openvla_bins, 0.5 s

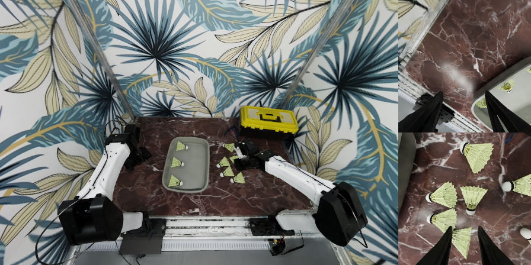R 226 182 764, -10 30 95, 96 -21 17, 45. L -299 158 685, -13 52 84, 71 -55 45, 73. Camera 798, 2 -62 -78

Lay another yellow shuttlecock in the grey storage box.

137 128 133 129 132 135 123 128 128 128 128 128 128 199
